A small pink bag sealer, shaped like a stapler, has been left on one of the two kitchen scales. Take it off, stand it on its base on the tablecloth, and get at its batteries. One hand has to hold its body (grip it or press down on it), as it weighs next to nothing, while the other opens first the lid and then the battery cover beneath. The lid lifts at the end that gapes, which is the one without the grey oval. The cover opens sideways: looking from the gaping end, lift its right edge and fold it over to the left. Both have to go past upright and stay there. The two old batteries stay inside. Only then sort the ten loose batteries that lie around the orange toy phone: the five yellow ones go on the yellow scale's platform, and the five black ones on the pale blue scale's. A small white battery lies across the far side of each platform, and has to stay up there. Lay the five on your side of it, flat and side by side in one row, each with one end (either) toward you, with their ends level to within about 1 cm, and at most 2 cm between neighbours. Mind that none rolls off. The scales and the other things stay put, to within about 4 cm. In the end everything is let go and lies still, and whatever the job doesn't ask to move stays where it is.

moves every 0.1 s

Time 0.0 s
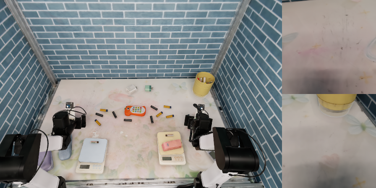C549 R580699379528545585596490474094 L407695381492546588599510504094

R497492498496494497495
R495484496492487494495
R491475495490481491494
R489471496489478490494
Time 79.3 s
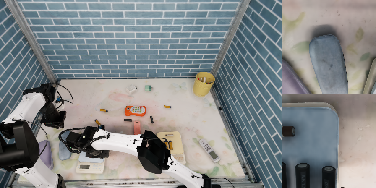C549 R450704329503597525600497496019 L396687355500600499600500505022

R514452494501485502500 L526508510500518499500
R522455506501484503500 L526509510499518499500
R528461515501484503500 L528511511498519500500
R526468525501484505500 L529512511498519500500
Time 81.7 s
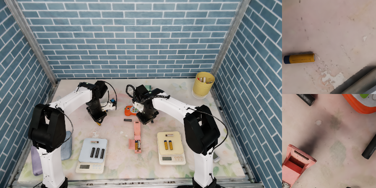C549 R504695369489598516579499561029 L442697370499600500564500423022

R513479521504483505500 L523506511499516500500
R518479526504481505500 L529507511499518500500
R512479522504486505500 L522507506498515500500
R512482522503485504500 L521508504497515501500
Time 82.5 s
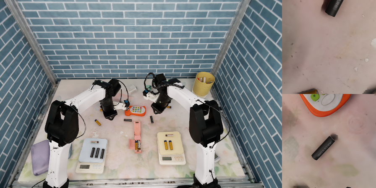C549 R521693384483598514563500578029 L456699376500600502540502408022

R514486519501484503500 L522509504497516501500
R518486525501482504500 L527509507497518501500
R514487518501486503500 L522509503497515501500
R515492517501485503500 L521510501497515501500
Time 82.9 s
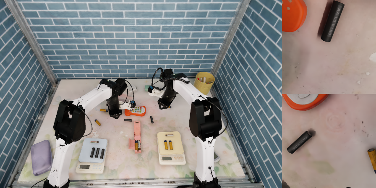C549 R530693392481598512552500585029 L464700379500600502526502403022

R514495516500483503500 L521510501496516502500
R516497523500481504500 L527511505497519501500
R511495516500485503500 L521511502497515501500
R513501513500485503500 L519511499496515502500
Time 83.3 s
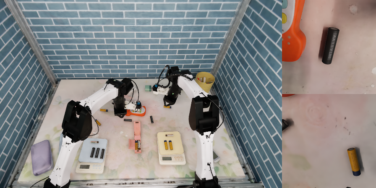C549 R538696400480598509541500591029 L471702382500600502512502401022

R509504510500484503500 L518510500496515502500
R507508514501484504500 L522510503497516502500
R505508513501486504500 L519512499496515502500
R506505511501488504500 L510511495495511503500
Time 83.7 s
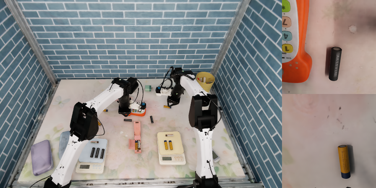C549 R543702404479598506529501596029 L477703385501600503500503400022

R502500509501490503500 L503509493495507503500
R498497508501491503500 L499508493496504502500
R496496505501492504500 L499507494496503502500
R496496504500493504500 L500508495497502502500
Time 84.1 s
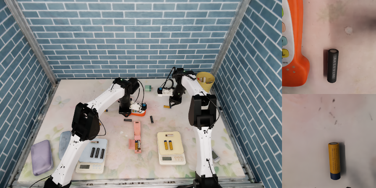C549 R546705407478597505522500597029 L478703384500600502497502400022

R497496503500495504500 L500507495497502501500
R496496504500495503500 L501507496497502501500
R496496503500495503500 L501506497
R495495503500496503500 L501504498
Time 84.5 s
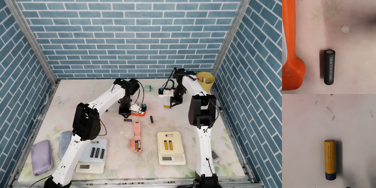C549 R547707408478597504519501598029 L477705383498600499495499400022

R494493502500497503500 L502501499
R493491500500498504500 L502498500
R492489500501498504500 L502498500
R491489500501499504500
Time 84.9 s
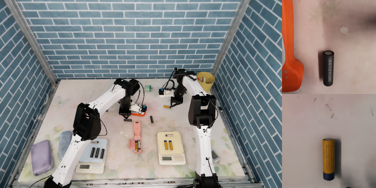C549 R548708408478597503517501598029 L477705383498600499495499400022

R491489500500499503500
R491489500500499503500
R492490500501499503500
R494494499
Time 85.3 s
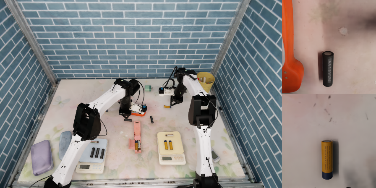C549 R547706409476597504517500599029 L478705383499600499495499400022

R497497498
R498498498
R500498498
R500498499
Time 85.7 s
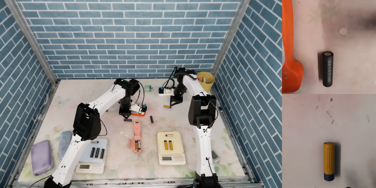C549 R547706408475597503517501599029 L478705383499600499495498400022

hold
R500497500
R500496501
R500496502
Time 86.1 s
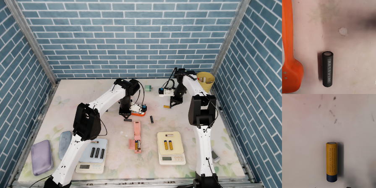C549 R547707408475597502517502599029 L478705383499600498495498400022

R500495502
R500495502
R500495502
R500497502
hold
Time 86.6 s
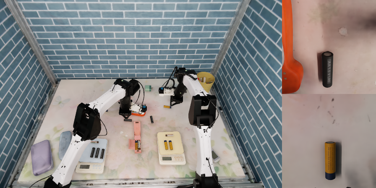C549 R547705408475597503517501599029 L478705383499600498495498400022

hold
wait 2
R493508502 L502508501501501500500
R486515504 L503517502501502500500
R484525503 L503525502
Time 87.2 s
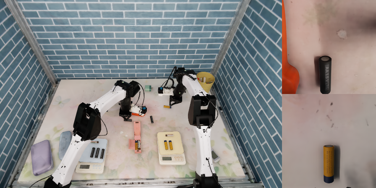C549 R546705409474597504516500599029 L477708382498600498494497400022

R486535502 L504526504502502499500
R494536500498502499500 L504522506502502499500
R499531502498503499500 L504516507502502499500
R501524503499503499500 L503511505
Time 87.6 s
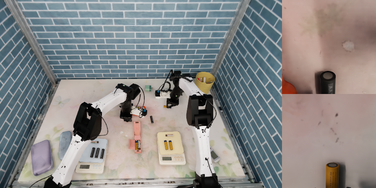C549 R542711409474596505515499599029 L478714383499600499493499400022

R501519503498503499500 L501510502
R502518499497503499494 L500510500
R502517498496502499494 L499510499
R502517498496502499500 L499510499
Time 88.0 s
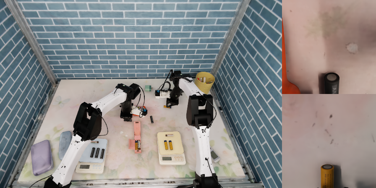C549 R542712410474596506516498599024 L479714384500600500493500400022

R502517497496502499500 L499510499
R502516498497502499500 L499510498
R502511499 L499506499
R502506499499501499476 L500502500500500500478
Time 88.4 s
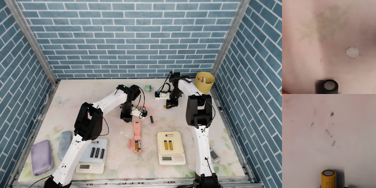C549 R542715409475597504517500598019 L479716383499600499492499400017

R501503499499500499476 L500500500501500500478
R501502499499500499488 L499500499500500500487
R501502499499500500488 L499500499500500500487
R500502499500500500488 L499500499500500500487
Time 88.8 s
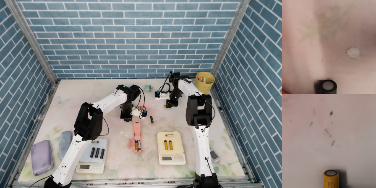C549 R542715409475597505518500598013 L479716384499600499492499400013

hold
R500502499
R501488499 L499486499
R500475498 L499472499
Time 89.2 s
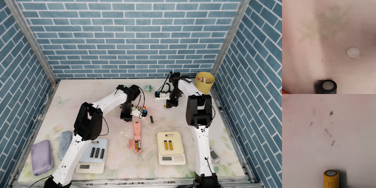C549 R542715409475597505518500598013 L479716384499600499492499400013

R500459497500507500490 L498458498500492500490
R500447496501514500490 L498448498501484500490
R500445484501519500490 L489451488500478500490
R499439476503522500490 L480455478499474501490
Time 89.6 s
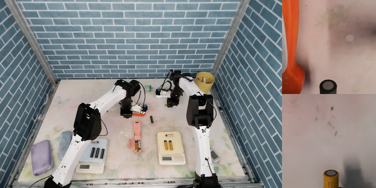C549 R543710407477597503527504596013 L479707384499600500501500400013

R498445468505524501490 L474463472499472501490
R496457470507526501490 L474464476502470499490
R497471470508526501490 L475471480505469498490
R497479472508527501490 L476477482507469497490
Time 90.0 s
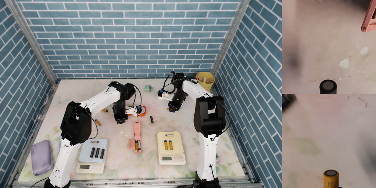C549 R543701392479598505549506587013 L470701371495600493525495403013

R497480484509521501490 L483481491507475496490
R497478486510521501490 L483482493508475496490
R498478483510522501490 L482483493508474496490
R498480482509518501490 L483484492507477497490
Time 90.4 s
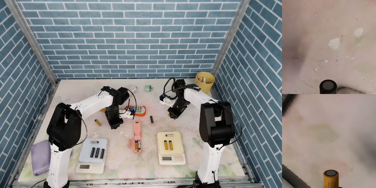C549 R543701379483598509568505573013 L462701361495600493548496413013

R498479480509519501490 L481482491507476497490
R498480479510521501490 L481482490508475496490
R498482481508518501490 L482484491506478497490
R498481479508519501490 L481484490506477497490
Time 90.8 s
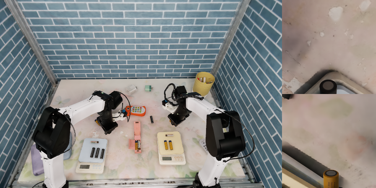C549 R543700368486598513580503560013 L455700355496600494565498424013

R498482478509521501490 L480485489507475497490
R499485479508518501490 L482487489506478498490
R499484477507520501490 L481485488506476498490
R500485477508522501490 L480486488506475497490
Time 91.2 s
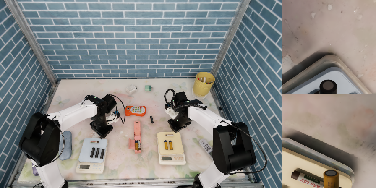C549 R543699359489598516588502547013 L450699349497600495576499436013

R500488479507519501490 L481488490505478498490
R500490476507521501490 L479488487505476498490
R500492475507523501490 L478489486505474498490
R500494480506519501490 L481490488504479499490
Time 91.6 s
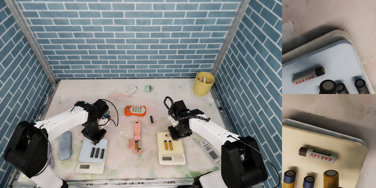C549 R543699348494598519596500529013 L442699341497600495588500453013

R501496482506519501490 L482491490505479499490
R502498484506518501490 L484493491505480499490
R501501481506517500490 L482496488504479499490
R501496490506513501490 L487493495504484499490
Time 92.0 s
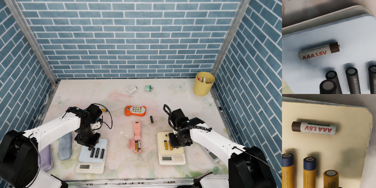C549 R543702339498598520599499513013 L436699334498600495596500471013

R500493500507509501490 L491494499505486499490
R501491506506506501490 L492495500505487499490
R500492506506503501490 L491496498504488499490
R500491506506502501490 L491495500505489499490
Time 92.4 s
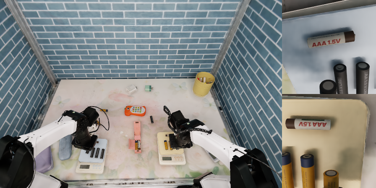C549 R544702338500598521600499506013 L433701331498600495598501480013

R499491506506501501490 L493495502505490499490
R499492506505500501490 L493495502504490499490
R499495504503500500490 L493495502504491499490
R499498503 L493495502504491499490
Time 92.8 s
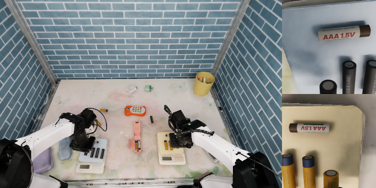C549 R544700339499597524600499506013 L431702329499600495599501487013

R499498502 L495494503504493499490
R499499502 L497493505505494499490
R499499502 L499492507505495499490
R499499502 L499492507504496500490
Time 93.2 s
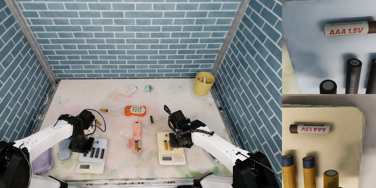C549 R544700339499597525600499506013 L431702329499600495599501489013

L499492507504496500490
L499492507504497500490
L499492507504497500490
L500493506503498499490
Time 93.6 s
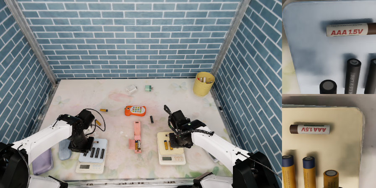C549 R544700339499597525600499506013 L431701329500600497600500492013

L500495505
L500497503
L500498501
hold
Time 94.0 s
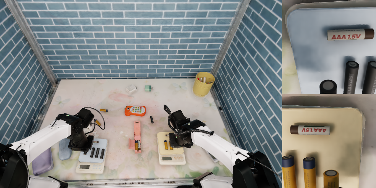C549 R544700339499597525600499506013 L431700330500600499600500493013

hold
hold
hold
hold
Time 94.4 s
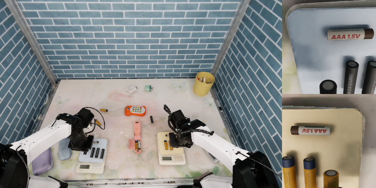C549 R544700340499597525600499506013 L431700330500600499600500493013

hold
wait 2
R500505502 L499507500
R501510504500501501490 L499514499500499500490
R501516504 L499520499
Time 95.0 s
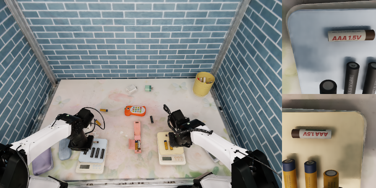C549 R543701341499597526600499506013 L431701330500600499600500493013

R502520501 L499525498
R502521497 L499523499
R503519496 L500520501
R502513497 L500515501
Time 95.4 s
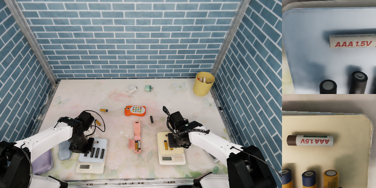C549 R543705342499597526600500505013 L430705330500600499600500493013

R503509496 L500511500
R503508495 L499510498
R504508493 L499509497
R504508493 L498509496
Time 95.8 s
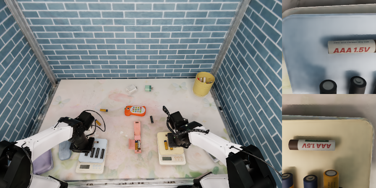C549 R543705342498596527600500505013 L431706331501600500600499493013

R504508492 L498509496
R503506493498500500514 L499508496498499501514
R501503496499500500506 L500504498499499501505
hold
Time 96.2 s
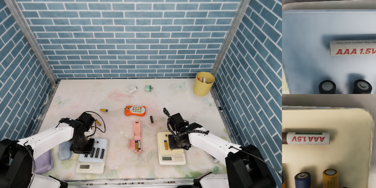C549 R544707341499597525600499505021 L430708330500600499600500494020

hold
hold
hold
hold
R500486500 L499487499
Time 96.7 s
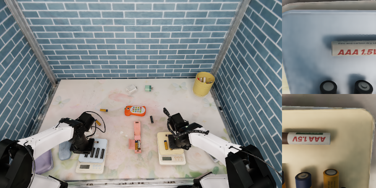C549 R544707340499597525600500505020 L430708330500600499600500495018

R500472499 L499472498
R507459491497503500500 L502452490504499501500
R514452484493505500500 L506437483509498500500
R527465488490506500500 L517446489510498500500
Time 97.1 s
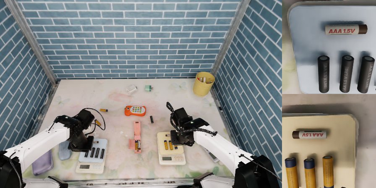C549 R546695341498596526600502501020 L433695329501600506600500495018

R536481495487506499500 L525463499507496501500
R540492502487504499500 L530479511505495502500
R526496503489500499500 L523487512504495502500
R523494507492498500500 L525489516507494500500
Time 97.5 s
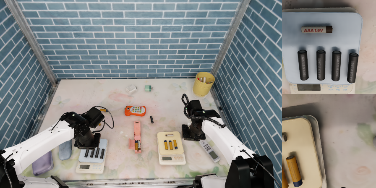C549 R558692342502599517600500491020 L441690330498600509600502496018

R525492511493498501500 L529490521508494500500
R532490515492500501500 L538491526510496499500
R525492512494499501500 L532491524509496498500
R523492511493498501511 L533490525510496498512
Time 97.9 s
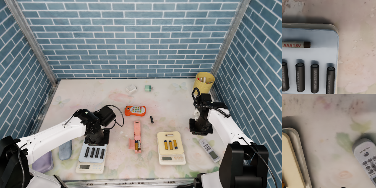C549 R568690347502599511599500488022 L450690335497599514600504499020

R525493511493498501511 L534490525510496498512
R531491516492500502507 L541490528511497498507
R525493511493500501500 L533491523509497498500
R521494508493499501500 L533490524510496498500
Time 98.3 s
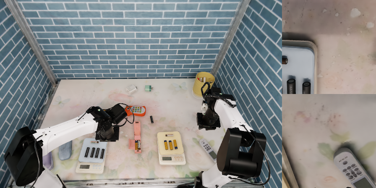C549 R578688353502600507599499485030 L461690342496598520600504502029

R519495507493499502500 L535489526510496498500
R523494509493500502500 L541490528511497499500
R519496507494501502500 L533491522509498499500
R509497501495499501500 L532491522509497499500
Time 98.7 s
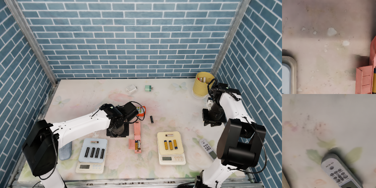C549 R585687357502600504599499483030 L471691348495597526600504504029

R500498497495498501500 L533490523510497499500
R498499496496498501500 L539490527510497499500
R498499498497499501500 L531491520508498499500
R499499499497499501500 L530491520508498500500
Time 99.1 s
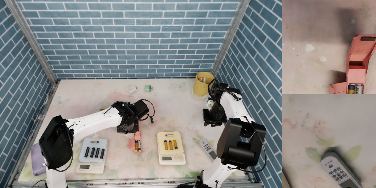C549 R585686357501600502599499484030 L482691355495594533600503507029

R498499499497499501500 L532490521509497500500
L539490525510497500500
L530492518508498500500
L527494517507498501500
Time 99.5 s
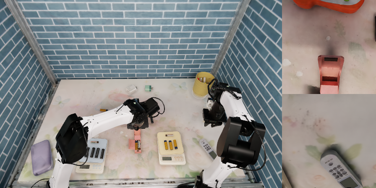C549 R585686356500600500599500485030 L493691361495592539600501509029

L528495519508497502500
L536496523509497501500
L527498516508498502500
L522505513507498502500
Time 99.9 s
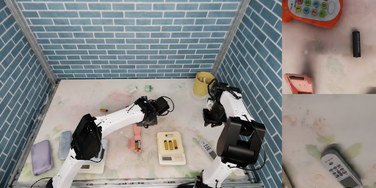C549 R585686356500600499599500485030 L504692368494589545599501511029

L520510514508498502500
L524513517509498502500
L523513514508498502500
L520510512508498500500
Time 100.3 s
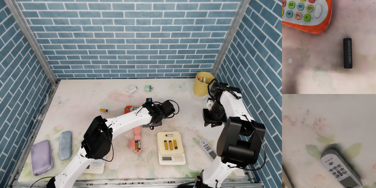C549 R585686356500600499599500485030 L510700372491587549599503513029

L515505509507499500500
L511503509507499499500
L512501509506499499500
L512501508506499499500
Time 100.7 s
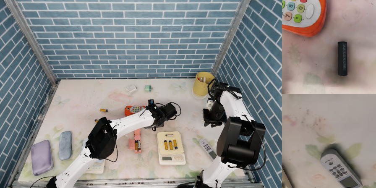C549 R585686356500600499599500485030 L513704374489585552599503515029

L512500507505500499500
L510500505505500499500
L509499505505500499500
L510499505505500499500
